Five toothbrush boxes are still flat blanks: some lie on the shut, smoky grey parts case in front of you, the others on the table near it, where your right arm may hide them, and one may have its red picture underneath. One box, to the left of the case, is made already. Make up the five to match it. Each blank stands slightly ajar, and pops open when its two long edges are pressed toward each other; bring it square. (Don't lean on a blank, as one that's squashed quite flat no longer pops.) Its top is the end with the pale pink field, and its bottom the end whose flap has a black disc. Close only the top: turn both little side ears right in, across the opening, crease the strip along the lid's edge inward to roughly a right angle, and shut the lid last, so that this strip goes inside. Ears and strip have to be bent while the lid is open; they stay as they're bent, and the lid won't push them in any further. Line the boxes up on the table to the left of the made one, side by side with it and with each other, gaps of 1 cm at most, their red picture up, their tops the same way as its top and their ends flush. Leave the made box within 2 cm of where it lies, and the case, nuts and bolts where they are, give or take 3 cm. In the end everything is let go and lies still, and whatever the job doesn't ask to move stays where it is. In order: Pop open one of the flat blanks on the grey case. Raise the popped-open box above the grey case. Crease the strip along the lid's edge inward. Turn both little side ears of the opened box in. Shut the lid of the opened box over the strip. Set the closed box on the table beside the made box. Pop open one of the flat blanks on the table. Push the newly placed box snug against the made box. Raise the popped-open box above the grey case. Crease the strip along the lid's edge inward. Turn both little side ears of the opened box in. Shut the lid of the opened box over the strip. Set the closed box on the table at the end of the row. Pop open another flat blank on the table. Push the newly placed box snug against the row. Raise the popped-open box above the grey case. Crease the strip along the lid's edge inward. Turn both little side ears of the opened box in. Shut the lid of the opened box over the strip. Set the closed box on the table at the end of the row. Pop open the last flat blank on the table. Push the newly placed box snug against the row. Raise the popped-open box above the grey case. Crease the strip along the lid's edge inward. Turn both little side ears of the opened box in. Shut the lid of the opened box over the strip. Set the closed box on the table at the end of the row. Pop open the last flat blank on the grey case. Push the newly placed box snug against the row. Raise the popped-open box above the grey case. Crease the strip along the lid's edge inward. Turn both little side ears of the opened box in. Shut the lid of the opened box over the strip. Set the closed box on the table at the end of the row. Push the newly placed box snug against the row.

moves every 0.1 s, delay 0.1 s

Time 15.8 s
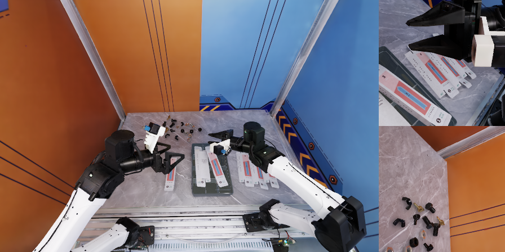C547 R517639357415525546504416554036 L484620327583535544556457430095

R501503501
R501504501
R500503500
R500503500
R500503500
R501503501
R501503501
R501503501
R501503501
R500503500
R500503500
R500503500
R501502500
